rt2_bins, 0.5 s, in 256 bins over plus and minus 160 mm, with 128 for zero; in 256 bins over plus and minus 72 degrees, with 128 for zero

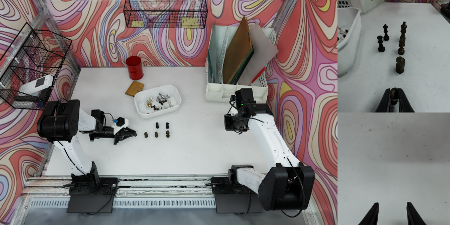R 228 -299 136, 33 0 -94, 0 -100 0, 37. L 248 159 32, 13 -93 -35, -99 -15 2, 13. Camera -196 -28 879, 56 1 -83, 0 -100 -1

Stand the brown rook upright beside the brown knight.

0 128 128 128 128 128 128 149 128 128 128 128 128 128 255
